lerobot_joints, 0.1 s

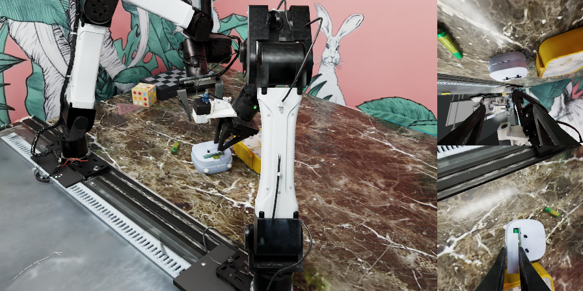R joints 43 113 86 -65 -30 -113, 209 5 82, -37 35 -86, 46 87 16, 19. L joints -18 107 79 -72 42 -65, 249 98 113, -36 -59 -72, 78 -61 11, 70. Camera -406 -567 579, 62 59 -51, 69 -73 0
{"right_j1.pos": 42.8, "right_j2.pos": 113.1, "right_j3.pos": 86.1, "right_j4.pos": -65.0, "right_j5.pos": -30.2, "right_j6.pos": -112.9, "right_grip.pos": 20, "left_j1.pos": -17.9, "left_j2.pos": 107.3, "left_j3.pos": 78.5, "left_j4.pos": -72.2, "left_j5.pos": 42.3, "left_j6.pos": -65.4, "left_grip.pos": 75}

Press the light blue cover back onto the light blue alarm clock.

{"right_j1.pos": 43.9, "right_j2.pos": 117.2, "right_j3.pos": 90.5, "right_j4.pos": -66.5, "right_j5.pos": -30.0, "right_j6.pos": -114.6, "right_grip.pos": 18, "left_j1.pos": -16.5, "left_j2.pos": 103.0, "left_j3.pos": 77.4, "left_j4.pos": -70.6, "left_j5.pos": 46.0, "left_j6.pos": -70.4, "left_grip.pos": 75}
